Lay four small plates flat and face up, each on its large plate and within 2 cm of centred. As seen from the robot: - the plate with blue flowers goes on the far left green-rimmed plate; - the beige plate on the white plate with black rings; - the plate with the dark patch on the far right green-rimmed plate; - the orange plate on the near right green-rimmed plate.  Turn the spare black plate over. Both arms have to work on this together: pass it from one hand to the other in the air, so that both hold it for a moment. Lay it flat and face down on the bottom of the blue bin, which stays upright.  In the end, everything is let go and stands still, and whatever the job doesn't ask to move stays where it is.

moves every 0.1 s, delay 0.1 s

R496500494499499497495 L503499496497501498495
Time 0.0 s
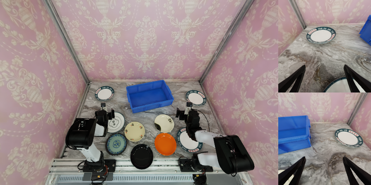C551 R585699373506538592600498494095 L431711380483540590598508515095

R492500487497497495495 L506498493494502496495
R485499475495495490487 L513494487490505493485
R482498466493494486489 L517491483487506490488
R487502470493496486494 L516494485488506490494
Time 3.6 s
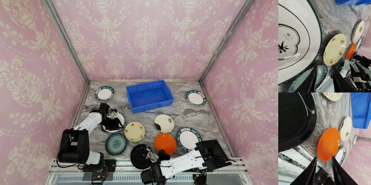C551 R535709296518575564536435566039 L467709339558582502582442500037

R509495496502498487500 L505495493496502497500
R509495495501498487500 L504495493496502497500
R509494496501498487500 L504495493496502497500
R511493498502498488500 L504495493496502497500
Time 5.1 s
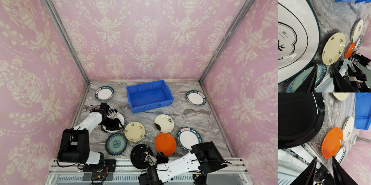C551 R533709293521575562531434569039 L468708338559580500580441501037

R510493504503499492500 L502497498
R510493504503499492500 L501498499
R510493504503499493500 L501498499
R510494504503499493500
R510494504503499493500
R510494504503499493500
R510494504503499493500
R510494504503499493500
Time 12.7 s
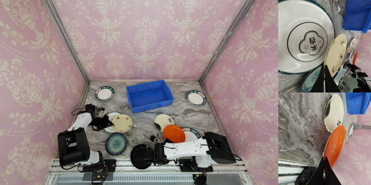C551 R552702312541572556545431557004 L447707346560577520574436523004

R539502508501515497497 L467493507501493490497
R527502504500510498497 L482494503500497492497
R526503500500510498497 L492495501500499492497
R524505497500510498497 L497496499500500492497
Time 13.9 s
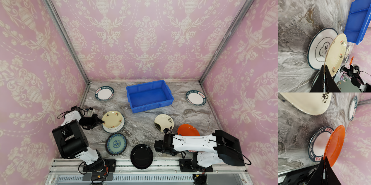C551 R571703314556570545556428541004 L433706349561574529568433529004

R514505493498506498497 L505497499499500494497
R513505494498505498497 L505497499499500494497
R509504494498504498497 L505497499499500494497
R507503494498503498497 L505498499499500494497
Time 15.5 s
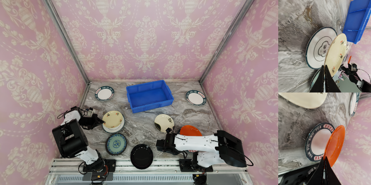C551 R574704313558570541559429538004 L434705349564572529565430530004

R504503496498501498497 L502500499
R504503496498501497497
R504503497
R504503497
R504503497
R504503497499500497497
R504503497
R503502497
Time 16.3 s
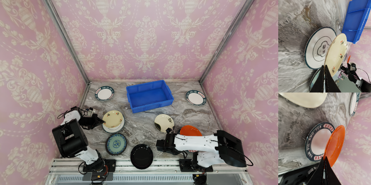C551 R574704313559570541558428539004 L434705349564571529564429529004

R503502497
R502502497
R503502497
R503507497 L500506499
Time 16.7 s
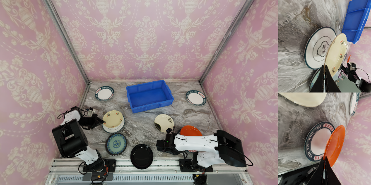C551 R574704313559570541559428538004 L434705349564571529564429530004

R503512497 L499510500
R502522496498501499497 L498519502
R499531496 L496526504
R496534497 L496527505
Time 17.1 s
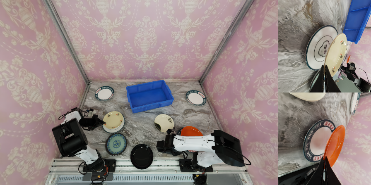C551 R576708312562568540556427539004 L434709348565570528563429531004

R495533498500500504497 L496524506
R493528499500500505497 L496519506503501502497
R493524499501500504497 L496517505503501502497
R493519500500500503497 L497513504503501501497
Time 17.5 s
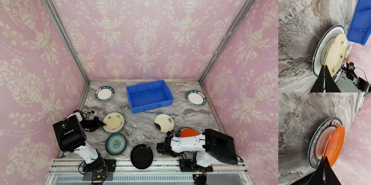C551 R576716312561569539556427539004 L434716349565570528564429530004

R495516499 L498511503
R497510500500500503514 L499506503501500502514
R499507500500500503511 L501504503500500502511
R498506500500500503508 L500503502499500502508
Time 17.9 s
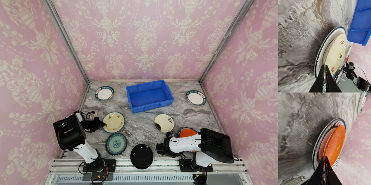C551 R576718312561568540556427539015 L434717349566569529563428528015

R497505500 L500503501
R494500498 L496498499
R491496496 L492494497
R484486491 L485483492
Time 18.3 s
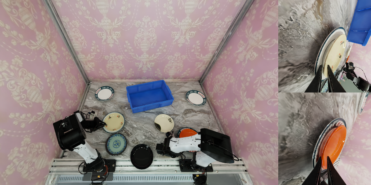C551 R576718312561568540556427539014 L434717349567569529562427529015

R477477487 L478474490
R472472492499497503507 L482469480500505504510
R474471498498495501507 L493470467500510504510
R483478501498495500500 L502479465498512504506
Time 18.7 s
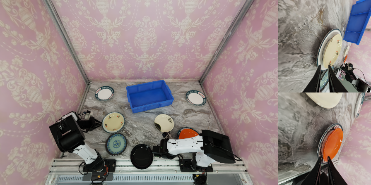C551 R567710311557570543557429540021 L428709346567568531562426527024

R481483508498491499508 L508487459496514504511
R477486515498487499508 L511492455496516505511
R469486522499484500505 L514493449496517505505
R475491518500487500500 L511497458495514505500
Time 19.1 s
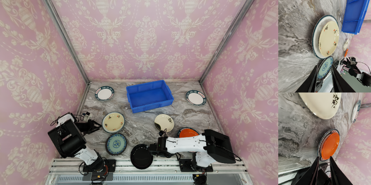C551 R561705313553571546554430547028 L431704336569568525565427520035

R474495521500485499505 L512503457495515504500
R470500524500484499505 L512508454495516504500
R461501529500482501500 L514511447494517504500
R466501524501486502500 L510508459495514504500
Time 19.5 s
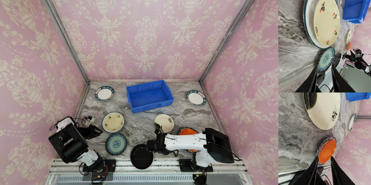C551 R555703319549571551546429554033 L435705325570569517568428513035

R466504523501485503500 L507506468495513504500
R467507521501486502500 L504505474495511504500
R466508522501486503500 L504505474495509503500
R466508521501487504500 L504504475495508503500
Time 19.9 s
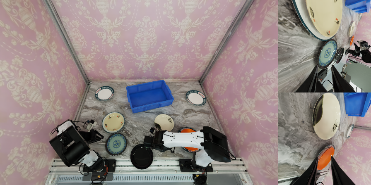C551 R549705324543571555538430561033 L436707319570570512570429507035

R469506519502489505500 L504504478494507503500
R474504515502491505500 L503503481494507502500
R476504513503493504500 L502502484494506502500
R477504512503494504500 L502501486494505502500
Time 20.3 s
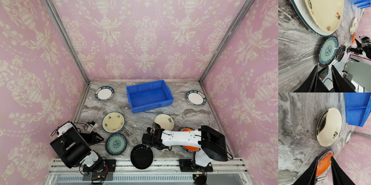C551 R545706328538572558533431564033 L437707317569571510571430504035

R478504512503494504500 L502501486494504501500
R478504513503494505500 L502501487494504501500
R478504513503495505500 L502501487494504501500
R479504512503495505500 L502501487494503501500
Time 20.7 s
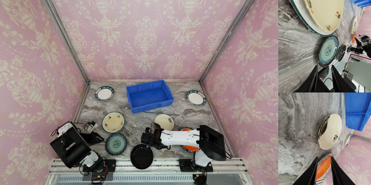C551 R543707329536572559530431566033 L437707316569571510571430504035

R481503510503496505500 L502501487493503501500
R483501508503497505500 L502501487493503501500
R485501507503498505500 L501500487494503501500
R486500507503498504500 L501500487494503501500
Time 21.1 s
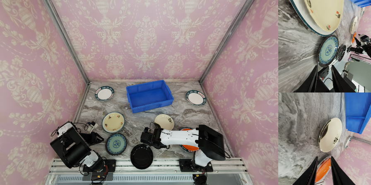C551 R541708330534572560529431567033 L437707316569571510571430504035

R487500507503499504500 L501500487494503501500
R487500506503499504500 L502500488494504501500
R487500506503499505500 L502501488493504501500
R487500506503499505500 L502501489494503501500
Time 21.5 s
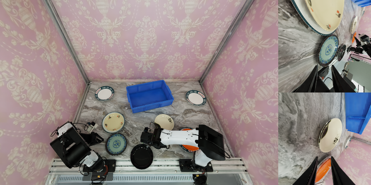C551 R541708330534572560529431567033 L437707316569571509571430505035

R487500506503499505500 L501501491495503501500
R487500506503499505500 L501500491495503501500
R487500506503499505500 L502500491495503501500
R488500505503499504500 L502500492496503501500
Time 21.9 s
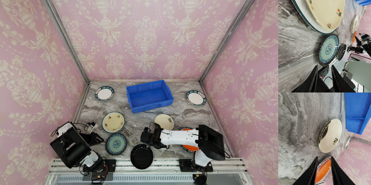C551 R540708331533573561530431566033 L437707315569572508572430505035

R491500504502499503500 L501500492496502501500
R494500503 L501500492496502501500
R496500502 L502500492496502501500
R497499501 L502500492496503501500
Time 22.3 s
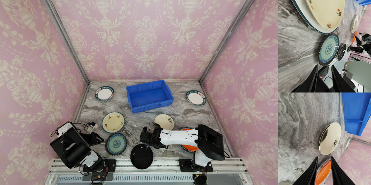C551 R539708332531572562531431566033 L437707315569572509572430505035

R498499501 L502501492496503501500
R498499501 L502501492495502500500
R498499501 L501501492495502500500
R498499501 L501501492495502500500
R498499501 L502501492495503500500
R498499501 L502501492495503500500
L502501492495502500500
L501501492495502500500
L501501492495502500500
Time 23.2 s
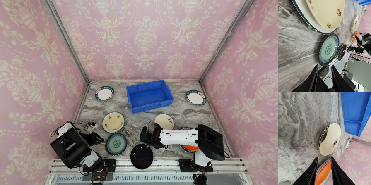C551 R538708332530572562531431565033 L437707315569572509572431505035

L502501492495503500500
L502501492495503500500
R501505502 L503505492495502501500
R502510503 L505510493495502501500
R504520507 L507521494495502501500
R507528508 L508529498496501502500
R509533509 L508533500497500502500
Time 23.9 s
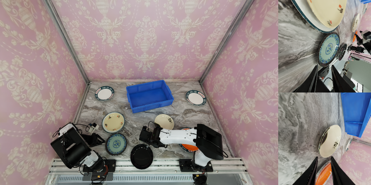C551 R538712334530572562532431565033 L440711313570571506571430505035

R508531510499499498500 L508533503498499503500
R504524510500499500491 L506526506499499503490
R503519509500499500491 L505521507500499503490
R503513505500499500486 L503514506500498502486
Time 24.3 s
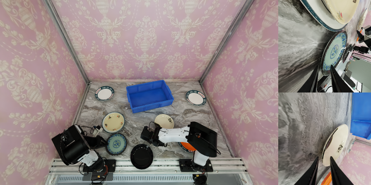C551 R540720338532572561531431565025 L443719313569572504572431505025

R504510503500499500491 L502510504499498501491
R504507500499499499479 L501507503498498501479
R505506498499499499483 L500505502498499501484
R505505497499499499495 L500505500498500501494
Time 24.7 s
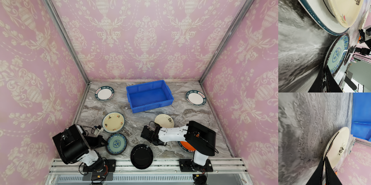C551 R540720340532570563531429563005 L444720315569572506572430505007

R504508495497499500495 L498506499498500502494
R504509494496499500500 L498506499498500502494
R504502493496500500496 L498499499497500502494
R504495493496500500496 L498493499497500503494
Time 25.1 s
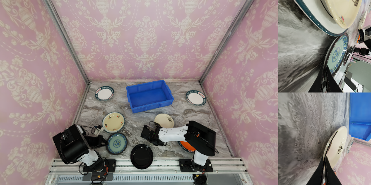C551 R540720340532570564530428563005 L444720315570572507571430505007

R504481493496500500496 L498478499497500503494
R503467493496500501496 L497465499498501503494
R501462495497500502496 L498464499497501501494
R501465496 L502468494494501499494
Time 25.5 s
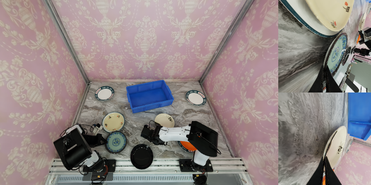C551 R540713340532571563530430564005 L442713317566574510574433503006

R504479495 L505481490492501497494
R506491494497500499496 L504488491493501498494
R505495494 L503493493494501499494
R502495496 L501495495496501500494
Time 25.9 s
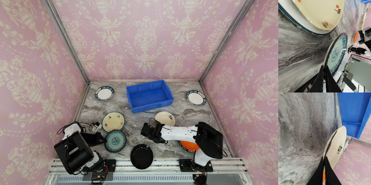C551 R541709339532571562529430565005 L444709315568572507572431505006

R501495497 L500496496497501501494
R500495497 L499496497497501501494
R500495497 L499497497497501501494
R500495497 L499497497497501501494
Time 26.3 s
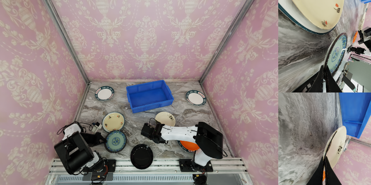C551 R541709339533571562529430565005 L444709315569572507572431506006

R500495497 L499497497497501501494
R500495497 L499497497497501501494
R500495498 L499497497497501501494
R500497498 L499497497497501501494
L499497498497501501494
L499498499
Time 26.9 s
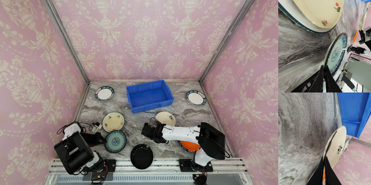C551 R541708339531572562531431565005 L443708315568573506573431506006

hold
hold
hold
R509497500 L498495508499497500495
R518494501500502500496 L495491517499493500494
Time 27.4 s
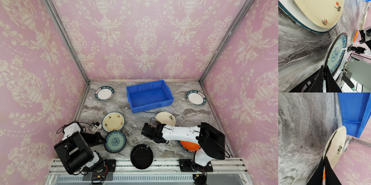C551 R541708338531572562531431566005 L443708315568573505573432507006

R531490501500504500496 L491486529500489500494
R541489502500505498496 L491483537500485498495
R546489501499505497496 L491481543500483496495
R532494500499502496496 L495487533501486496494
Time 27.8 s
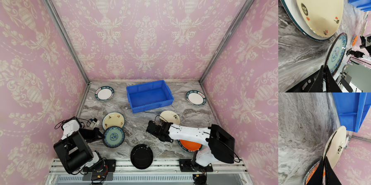C551 R552703339533572560537431563005 L440703324565575511574434514006

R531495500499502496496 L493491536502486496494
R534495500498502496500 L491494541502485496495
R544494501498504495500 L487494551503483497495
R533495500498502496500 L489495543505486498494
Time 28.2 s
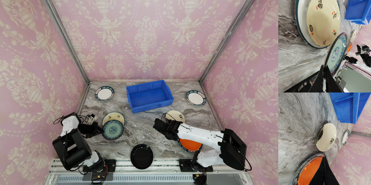C551 R562699340536572559540431560000 L437701333564575517571434525006

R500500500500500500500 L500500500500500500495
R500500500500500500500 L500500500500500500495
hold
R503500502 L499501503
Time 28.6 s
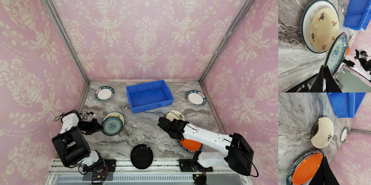C551 R565698340536572559541431559000 L437700335564575518569434528006

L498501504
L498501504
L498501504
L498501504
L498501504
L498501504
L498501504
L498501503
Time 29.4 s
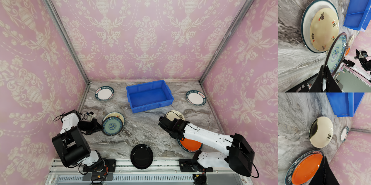C551 R565697340537572559541431559000 L436700335564575518570434528006

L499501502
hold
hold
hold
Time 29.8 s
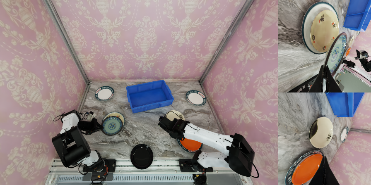C551 R565697341536572559542431559000 L436700336563575519570434527006

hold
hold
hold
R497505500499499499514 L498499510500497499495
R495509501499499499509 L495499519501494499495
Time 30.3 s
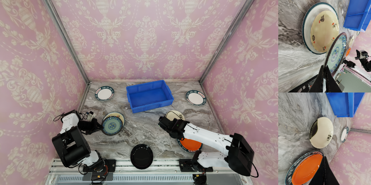C551 R565698341537572559541431559002 L436700336563575519570434528006

R491515501499498498524 L491498533501489499495
R488518502499497498517 L487496545502486499495
R487520502498497498510 L486495552503484499495
R490514501 L489495541503488498495
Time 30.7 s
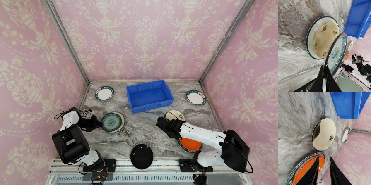C551 R563703342538572558538431561027 L433701345560576525567435536006

R492510500500497500509 L489495541504487498495
R493508499500497501509 L488494544504486498495
R493509499499497500505 L486493551504485498495
R494508499 L489493543504488498495
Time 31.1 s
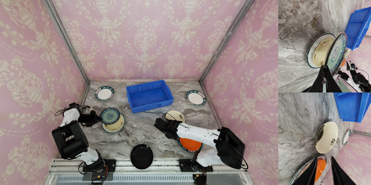C551 R561705342537572558537431562035 L430701355557576532562435545006

R496506498 L488493544505487498495
R497503497 L487493546505486498495
R497503497 L485492554505485499495
R498503497 L487492546506488500495
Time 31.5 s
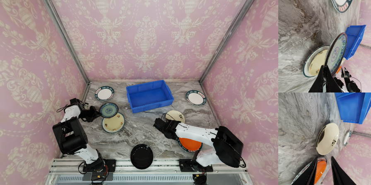C551 R560706343537572559537431562035 L427701366553575539554434552006

R498503497 L486492547506487500495
R499503497 L484492548505486501495
R499503497 L480493555505484502495
R499503496 L482493546506487503495
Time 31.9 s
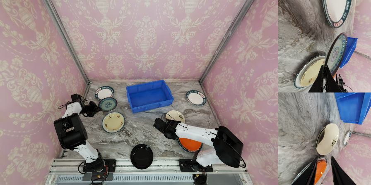C551 R560706343537572559537431562035 L424701378549574546546433558006

R499503496 L481492547506486503495
R499503496 L480492549506485503495
R499503496 L478491558506484503495
R499503496 L482491548507487504495
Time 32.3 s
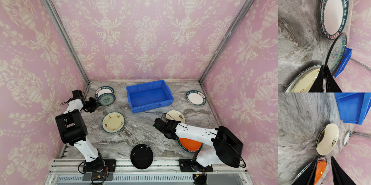C551 R560706343537572559537431562035 L421701389543574552538433564006

R500503497 L481490546507487504495
R501502497 L482489544507487504495
R500501498 L481489546507487504495
R500501499 L482489543507488505495
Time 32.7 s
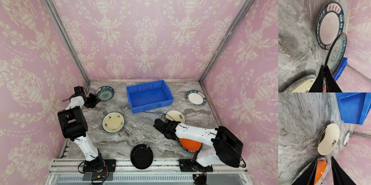C551 R560707342537572559536431562035 L417701398537574556531433568006

L484489538507490504495
L486488531507492505495
L487488529508494505495
L488488527508494505495
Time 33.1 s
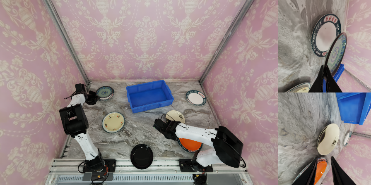C551 R560707342536572559536431563035 L415701404533574558526434570006

L488488527508495505495
L488487527508495505495
L488487527508495505495
L488487527508495505495
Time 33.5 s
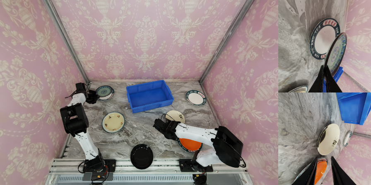C551 R559707342536573558536431563035 L414702407530574559523434571006

L490487525508496505495
L491487522508497505495
L491487520508498505495
L492487519508498505495
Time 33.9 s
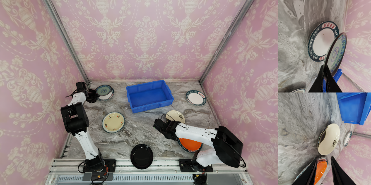C551 R559707342536573558536431563035 L414702408529575560521434572006

L491487519508499505495
L492487518508499505495
L492487518508499505495
L492488517508499505495
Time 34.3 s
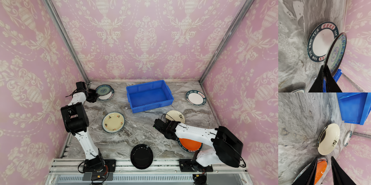C551 R560707342536573558536431563035 L414701409529575560521434572006

L492488517508499505495
L492488517508499505495
L492488517508499505495
L492488517508499505495
L493488516507499505495
L495491512506499504495
